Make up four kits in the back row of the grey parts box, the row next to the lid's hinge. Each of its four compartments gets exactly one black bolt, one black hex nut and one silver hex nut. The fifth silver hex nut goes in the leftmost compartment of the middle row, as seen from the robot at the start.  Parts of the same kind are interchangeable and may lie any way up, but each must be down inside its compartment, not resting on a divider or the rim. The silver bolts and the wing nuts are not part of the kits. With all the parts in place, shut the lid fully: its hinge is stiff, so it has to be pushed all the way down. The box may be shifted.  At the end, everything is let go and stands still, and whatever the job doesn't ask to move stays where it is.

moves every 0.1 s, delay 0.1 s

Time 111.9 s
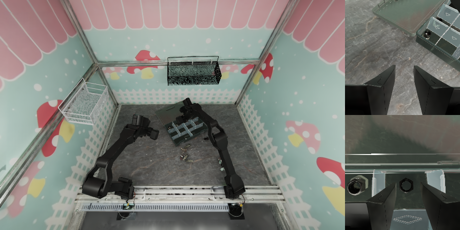C551 R525719413483593534588499548027 L461690372528574561591499459024

hold
hold
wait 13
R502487495
R506474490
R516470478499502500508
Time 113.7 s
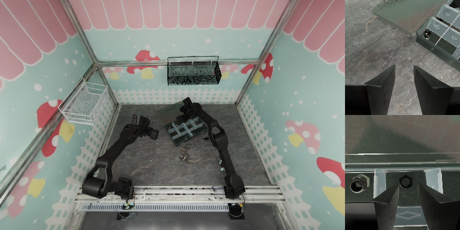C551 R526716412483593533588499547024 L461690372528574561591499459024

R526476469497506499508
R537490460494509499500
R541499455492511499500
R544504453492512499500
R543503453492512499500
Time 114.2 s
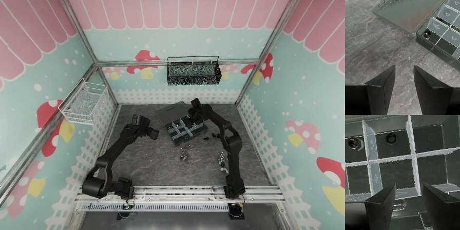C551 R542708394489596527594501535032 L461690372528574561591499459024

R543503453493512499500
R543504453492512498500
R543507453492512498500
R543508454493512499500
R543511453493512499500
